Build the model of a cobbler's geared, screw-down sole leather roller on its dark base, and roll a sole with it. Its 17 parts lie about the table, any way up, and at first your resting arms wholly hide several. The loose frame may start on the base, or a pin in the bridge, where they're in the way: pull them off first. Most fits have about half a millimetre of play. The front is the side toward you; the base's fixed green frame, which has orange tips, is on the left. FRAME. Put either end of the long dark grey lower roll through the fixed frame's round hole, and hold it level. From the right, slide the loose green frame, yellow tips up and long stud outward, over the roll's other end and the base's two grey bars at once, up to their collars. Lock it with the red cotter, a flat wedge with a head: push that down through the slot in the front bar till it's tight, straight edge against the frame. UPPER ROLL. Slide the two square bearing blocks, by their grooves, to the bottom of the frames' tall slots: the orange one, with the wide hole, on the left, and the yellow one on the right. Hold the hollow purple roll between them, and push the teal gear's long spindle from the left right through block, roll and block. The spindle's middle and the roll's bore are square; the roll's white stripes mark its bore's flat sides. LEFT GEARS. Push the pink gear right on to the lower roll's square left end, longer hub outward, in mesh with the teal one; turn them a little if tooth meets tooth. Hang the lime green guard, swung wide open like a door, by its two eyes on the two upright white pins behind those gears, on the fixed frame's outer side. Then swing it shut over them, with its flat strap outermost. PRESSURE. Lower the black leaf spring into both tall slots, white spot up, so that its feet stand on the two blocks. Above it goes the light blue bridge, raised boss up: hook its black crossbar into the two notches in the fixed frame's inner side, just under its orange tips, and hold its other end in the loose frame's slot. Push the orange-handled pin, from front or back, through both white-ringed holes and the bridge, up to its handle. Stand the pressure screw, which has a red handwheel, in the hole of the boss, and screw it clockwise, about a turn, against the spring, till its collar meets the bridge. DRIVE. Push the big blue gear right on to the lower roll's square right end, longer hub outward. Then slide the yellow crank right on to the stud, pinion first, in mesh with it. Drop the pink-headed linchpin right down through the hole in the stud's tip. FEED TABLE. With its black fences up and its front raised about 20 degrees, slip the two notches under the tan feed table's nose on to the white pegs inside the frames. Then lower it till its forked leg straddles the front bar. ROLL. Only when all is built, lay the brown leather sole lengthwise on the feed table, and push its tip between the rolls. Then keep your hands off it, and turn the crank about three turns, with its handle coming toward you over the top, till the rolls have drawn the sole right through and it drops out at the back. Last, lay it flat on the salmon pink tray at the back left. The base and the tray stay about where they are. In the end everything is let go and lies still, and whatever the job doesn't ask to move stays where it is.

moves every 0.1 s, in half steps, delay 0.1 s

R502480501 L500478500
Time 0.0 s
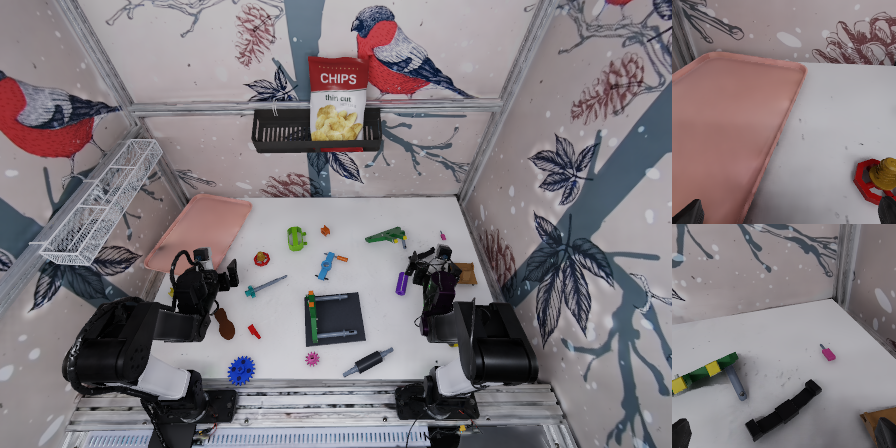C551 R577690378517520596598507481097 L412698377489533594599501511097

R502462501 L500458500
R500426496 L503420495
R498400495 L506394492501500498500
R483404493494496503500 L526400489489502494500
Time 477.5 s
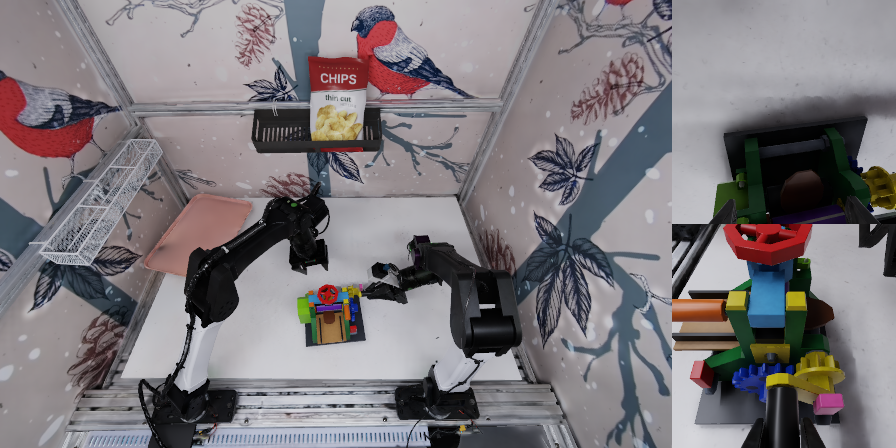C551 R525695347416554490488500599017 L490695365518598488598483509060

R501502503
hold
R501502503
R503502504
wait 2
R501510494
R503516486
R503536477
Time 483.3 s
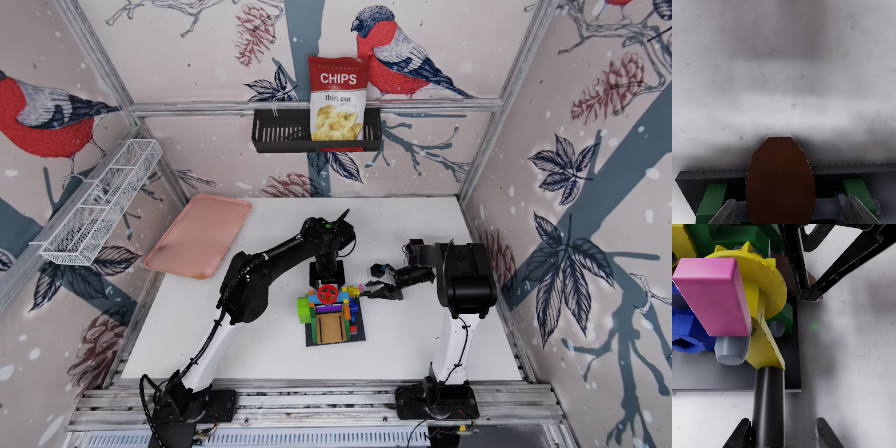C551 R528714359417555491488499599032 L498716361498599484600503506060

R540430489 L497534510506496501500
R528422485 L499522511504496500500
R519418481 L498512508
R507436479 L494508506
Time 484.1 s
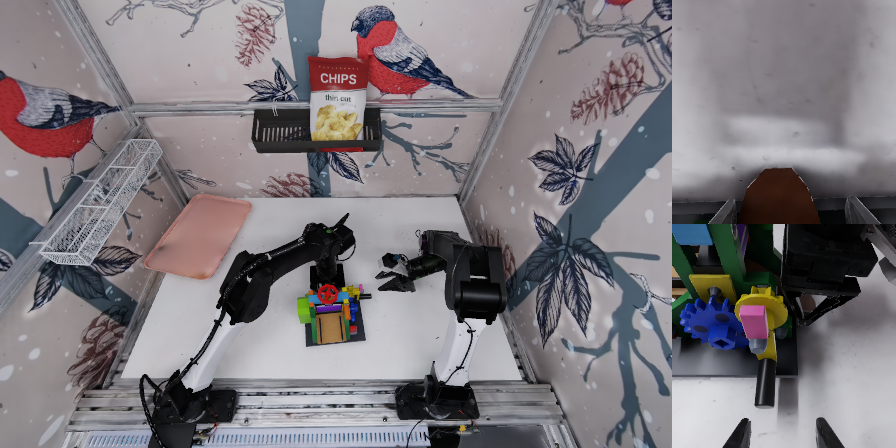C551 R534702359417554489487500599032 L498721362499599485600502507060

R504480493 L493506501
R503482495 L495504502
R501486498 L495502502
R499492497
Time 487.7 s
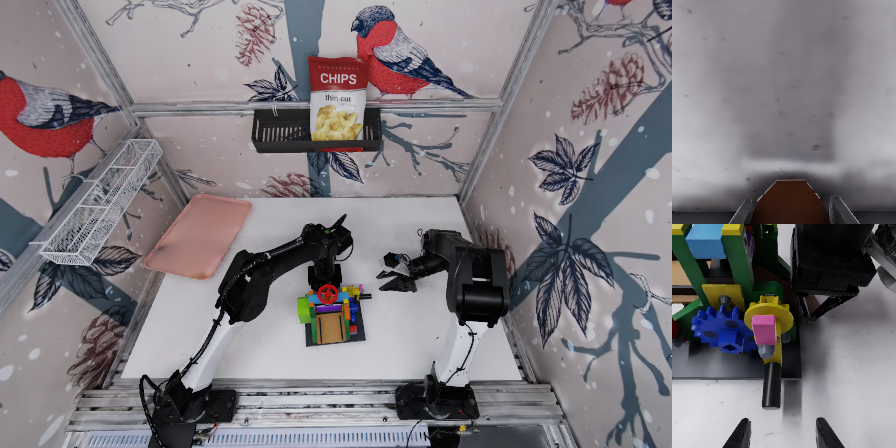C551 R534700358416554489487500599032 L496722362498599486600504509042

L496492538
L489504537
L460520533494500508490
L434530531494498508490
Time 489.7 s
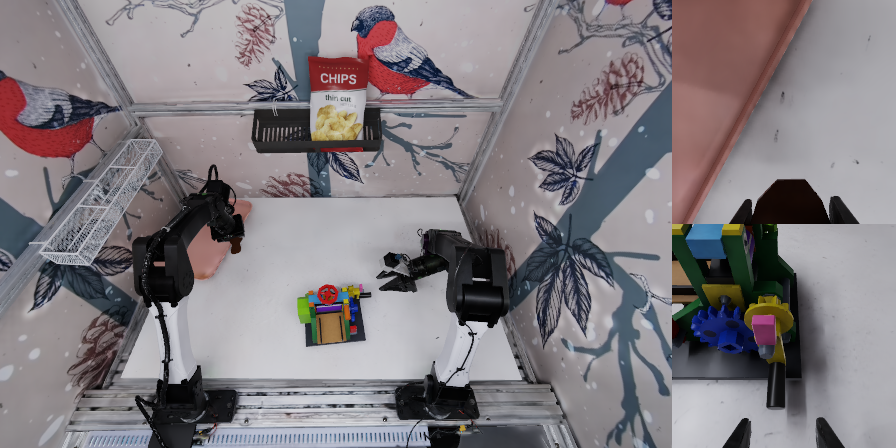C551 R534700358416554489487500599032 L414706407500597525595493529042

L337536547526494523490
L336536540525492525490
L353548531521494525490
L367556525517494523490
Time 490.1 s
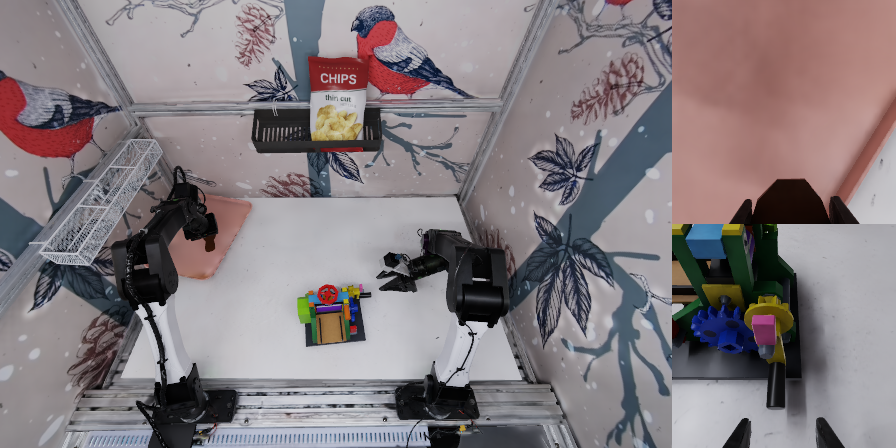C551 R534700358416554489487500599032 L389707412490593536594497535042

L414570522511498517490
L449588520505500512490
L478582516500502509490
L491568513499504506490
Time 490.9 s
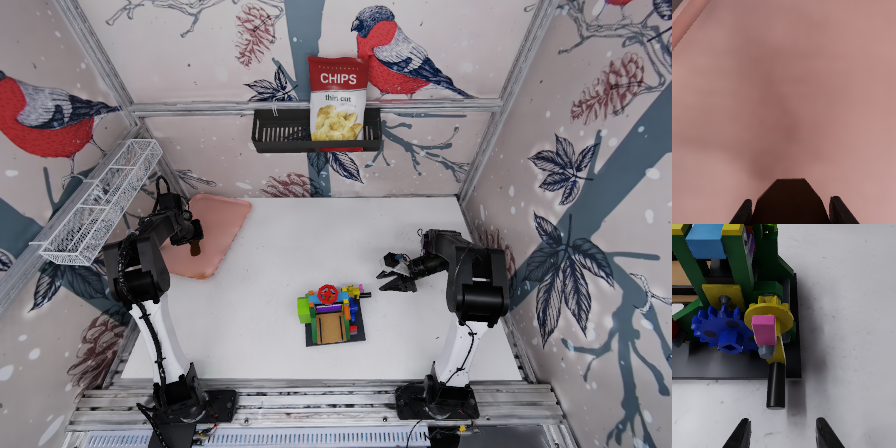C551 R534700358416554489487500599032 L375714414482589542593501537042

L494536506
L497532501
L500518500
hold
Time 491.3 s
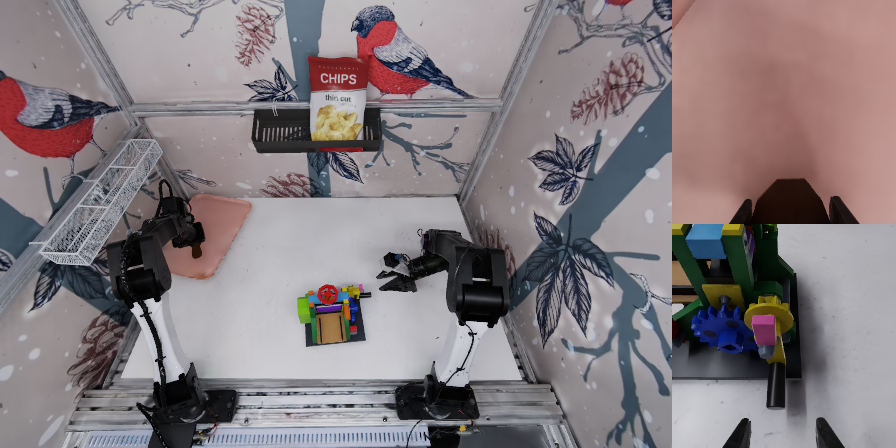C551 R534700358416554489487500599032 L374719414481589542593503537042

L501494503
L501496503
L502496501
L502496501
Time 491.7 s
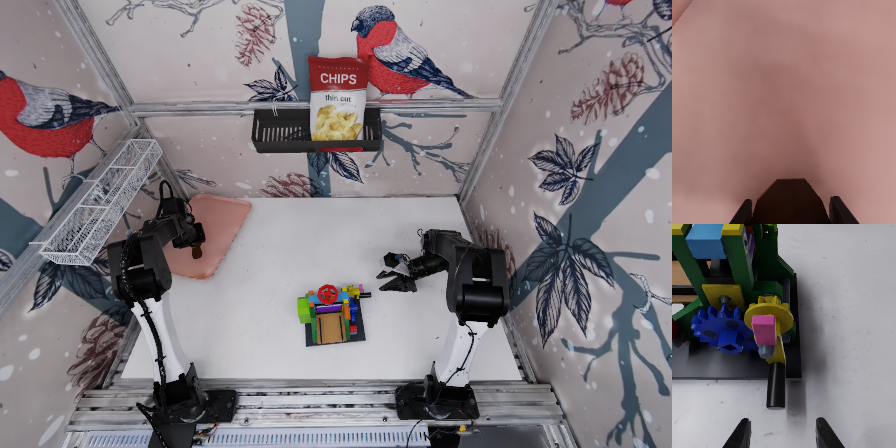C551 R534700358416554489487500599032 L374719414480589542593503537042

hold
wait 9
L499496502
L499496502
hold
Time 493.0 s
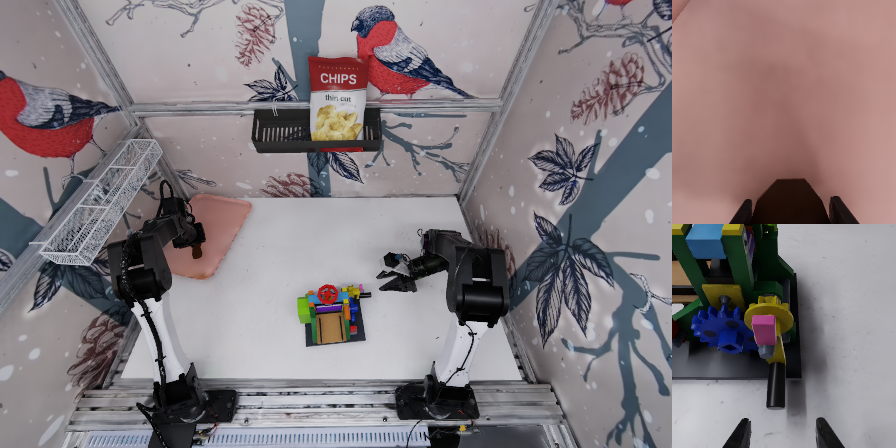C551 R534700358416554489487500599032 L374719414480589542593503537042

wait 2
L500504500
L500510500
L500514500
L499520502
L499524502
L499530502
L500536500
L501540498
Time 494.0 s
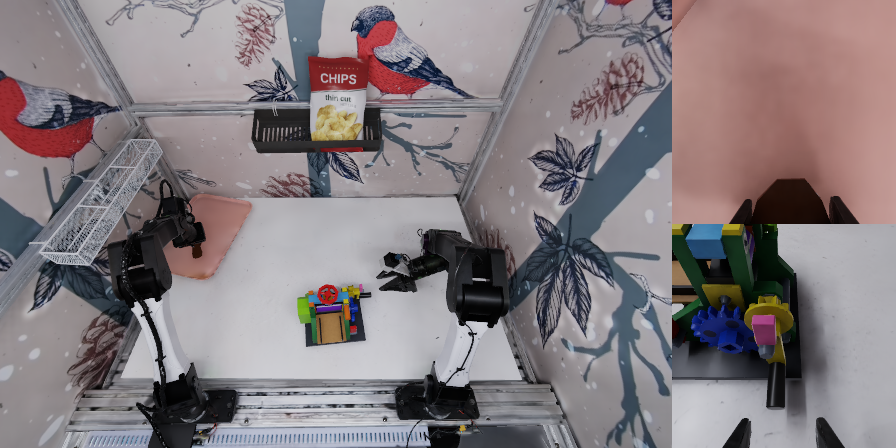C551 R534700358416554489487500599032 L374719415480588543593503537042

L502536496
L501532494
L502530492
L502530492
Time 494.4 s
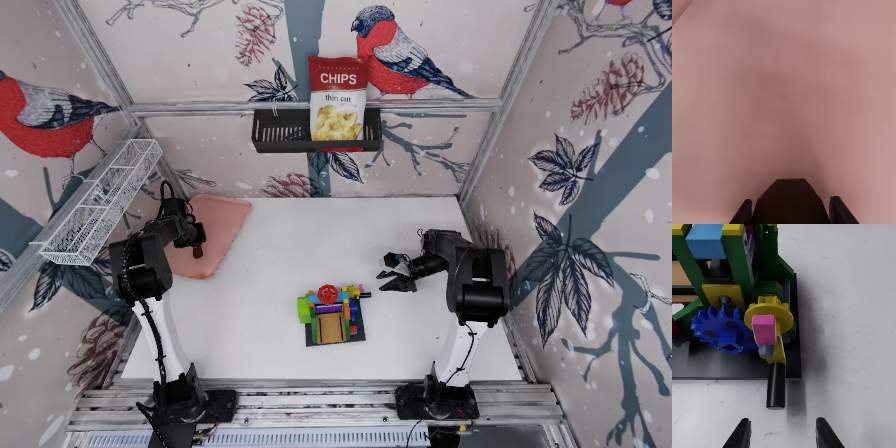C551 R534700358416554489487500599032 L373720416480588543593503537042

L503530490
L503530490
L502528492
L502518496
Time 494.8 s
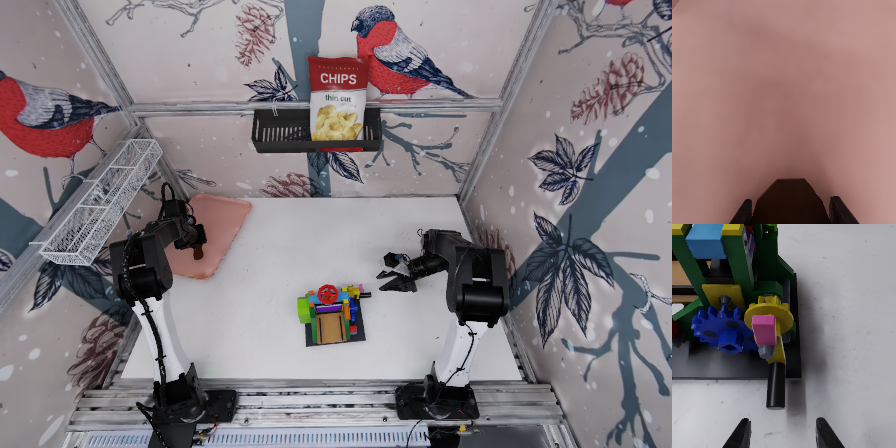C551 R534700358416554489487500599032 L374722415480588543593503537042

L501516494
L500500500500500500490
hold
hold
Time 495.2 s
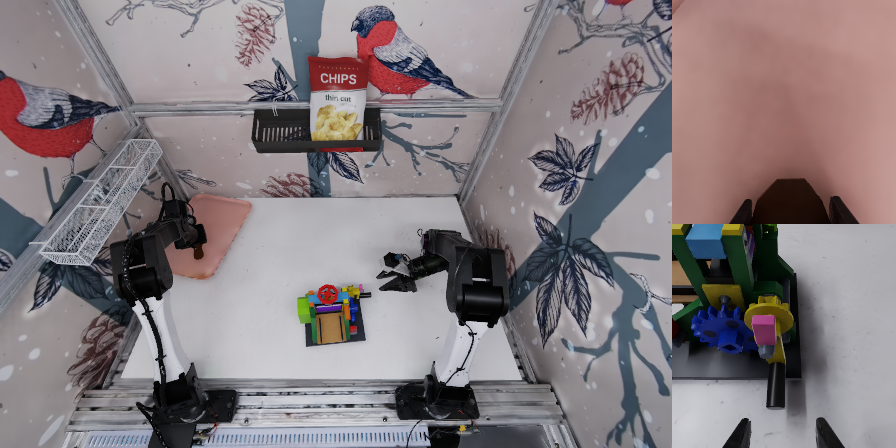C551 R534700358416554489487500599032 L373722416480587544593503537042

hold
L501500498500500500516
L500500500500500500516
L501500498500500500515
hold
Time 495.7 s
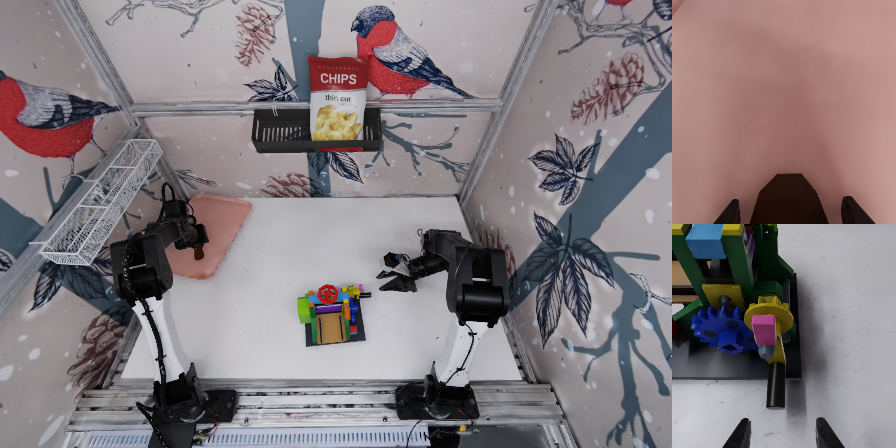C551 R534700358416554489487500599032 L373722416480587544593503537056

hold
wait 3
L507476483
L514450469
L518408462498500499510
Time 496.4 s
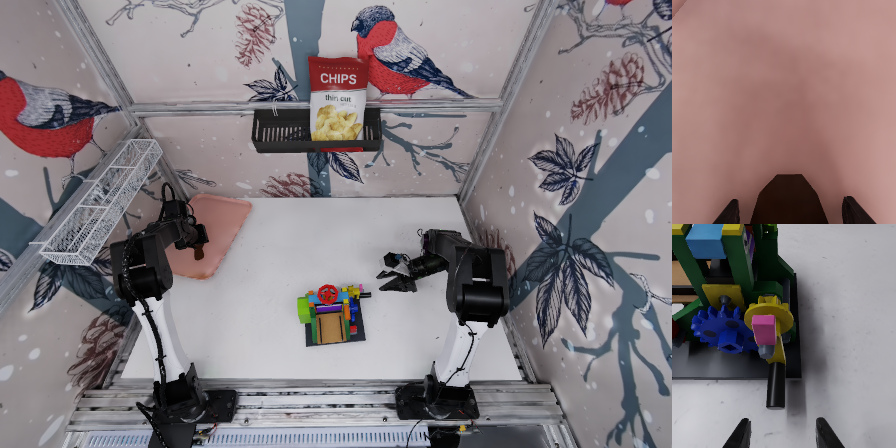C551 R534700358416554489487500599032 L374722415479587544593503537057

L516366465500500500510
L513342475506500501514
L511338479510500503510
L510358481510500503505
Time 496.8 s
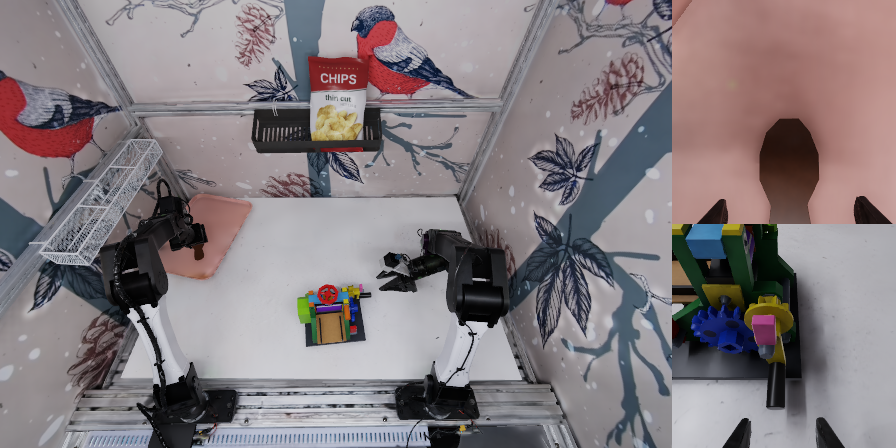C551 R534700358416554489487500599032 L376712408481590540593503537072

L513382480508500502500
L509416487508500502500
L506434497508500502500
L502442505510500503500
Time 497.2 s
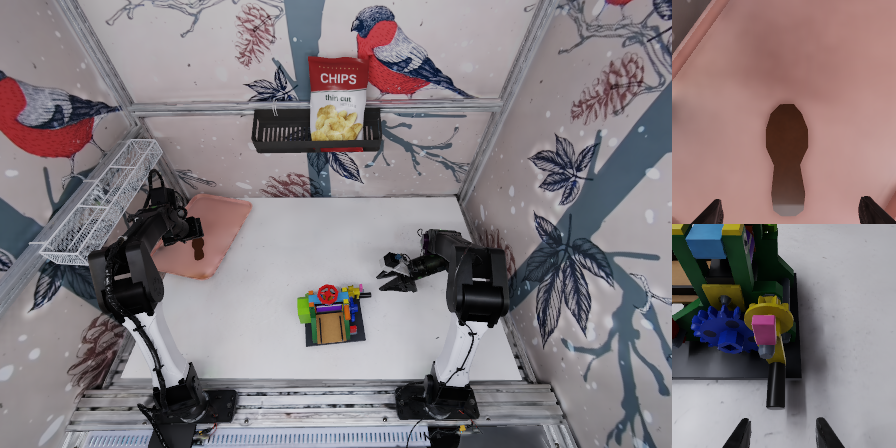C551 R534700358416554489487500599032 L378701405481590540593503536075

L501444507510500503500
L499442511512500504500
L498442512513500505500
L498444512514500503500
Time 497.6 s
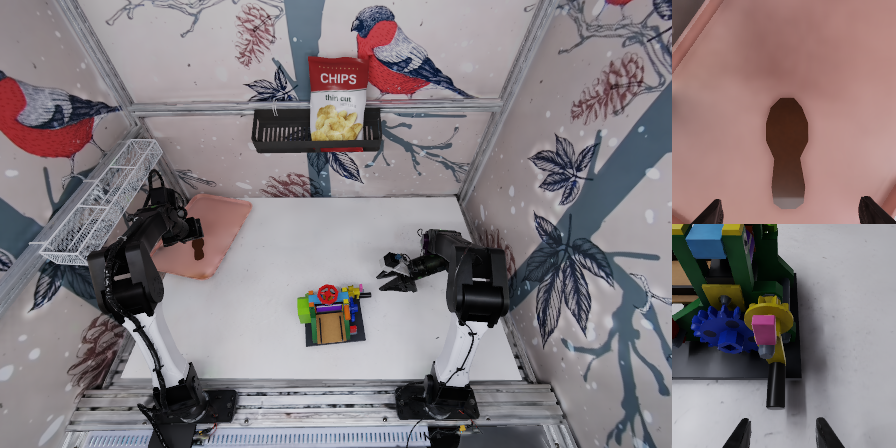C551 R534700358416554489487500599032 L378701404481590539593504536075

L499454511512500504500
L498474508508500502500
L500496504
L500510500
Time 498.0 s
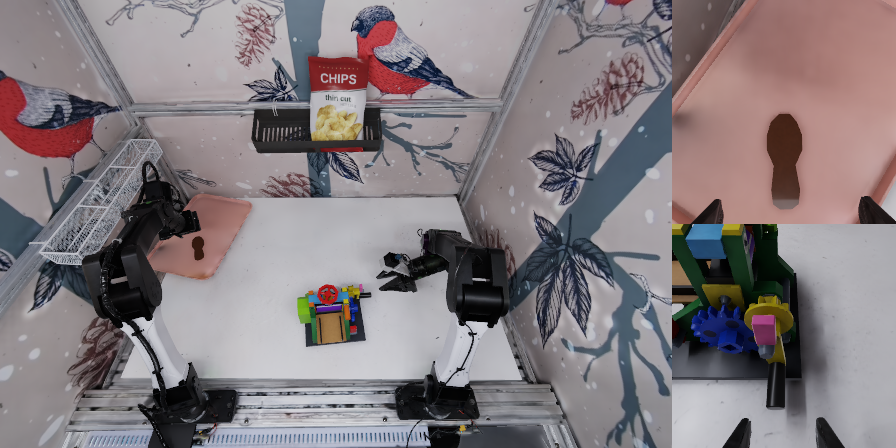C551 R534700358416554489487500599032 L378693405480587544593503536075

L500512500
L500512500
L500510500
L500510500
L500510500
L500512500
L499512497
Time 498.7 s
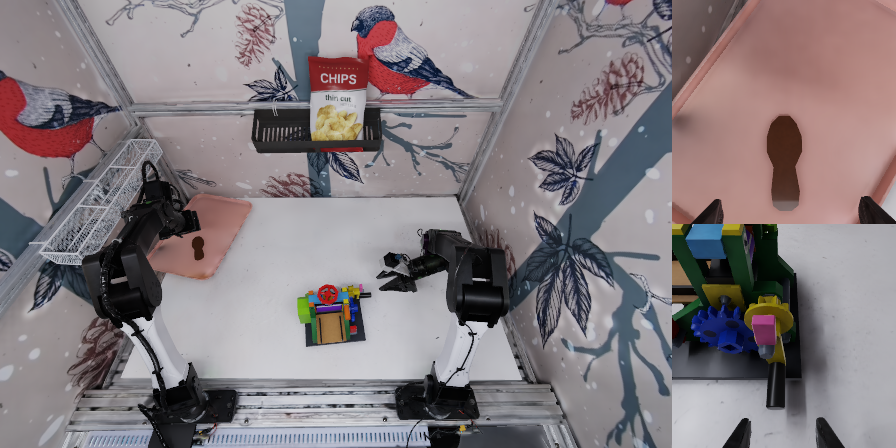C551 R534700358416554489487500599032 L378693406480587545593503536075

L499512497
L499510497
L500508500
L500506500
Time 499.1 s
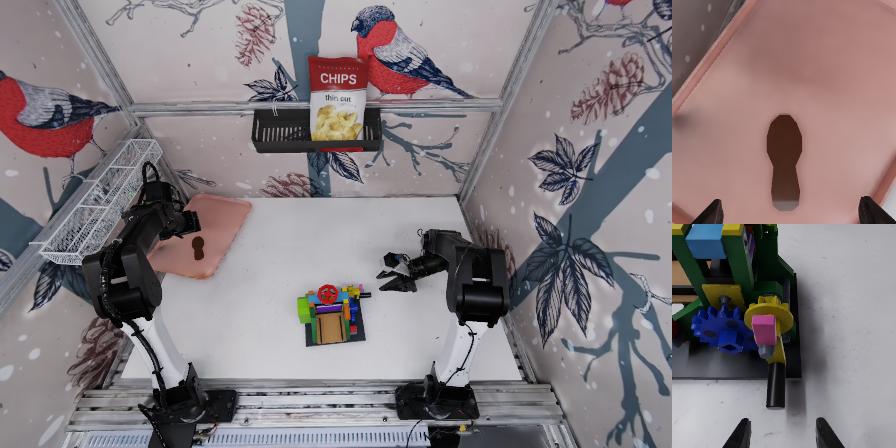C551 R534700358416554489487500599032 L378693406480587545593503536075

L500506500
L500506500
L500506500
L500506500
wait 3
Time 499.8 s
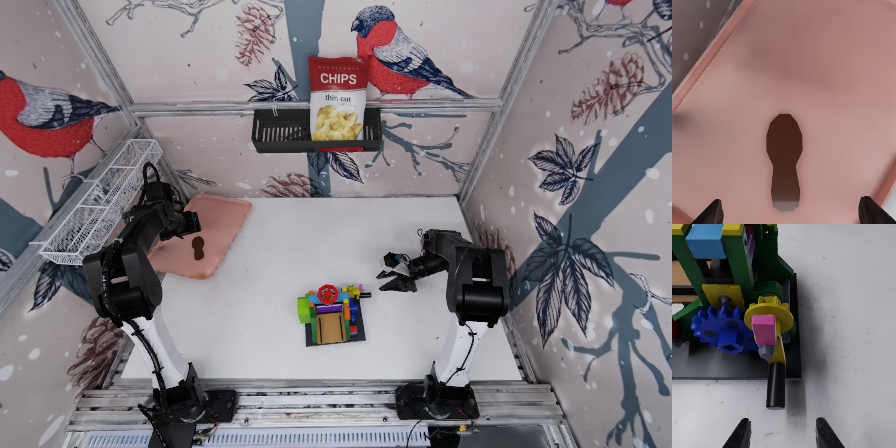C551 R534700358416554489487500599032 L378694406480587544593503536075

hold
hold
hold
hold
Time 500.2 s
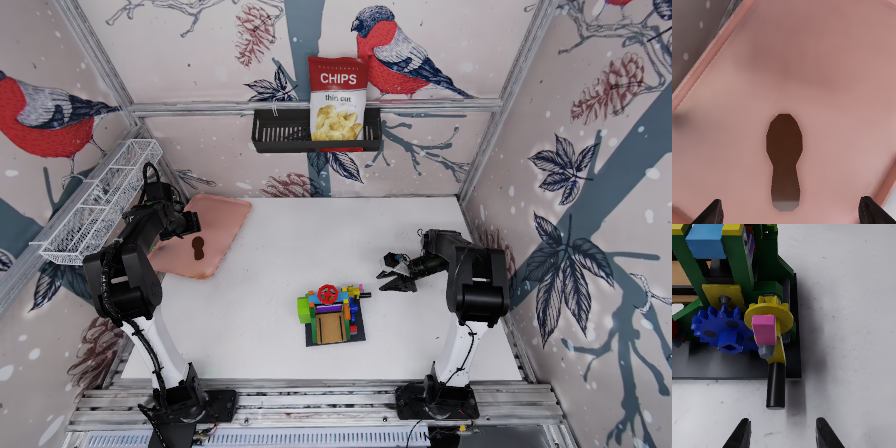C551 R534700358416554489487500599032 L378694406480587544593503536075

hold
hold
hold
hold
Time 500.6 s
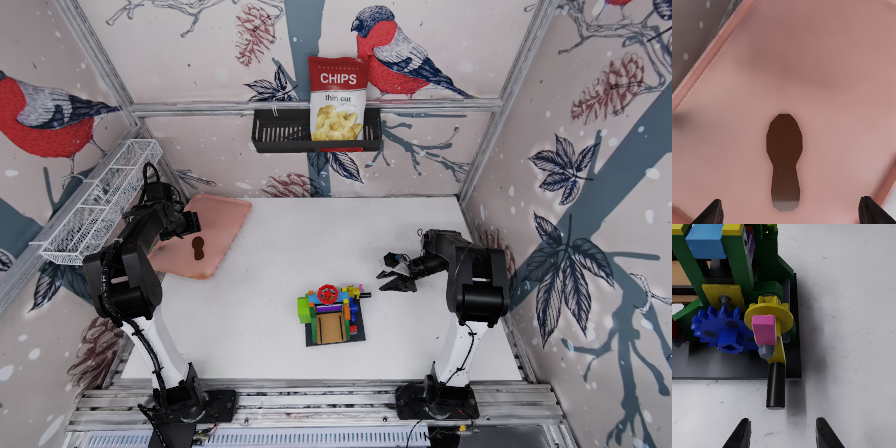C551 R534700358416554489487500599032 L378694406480587544593503536075

done
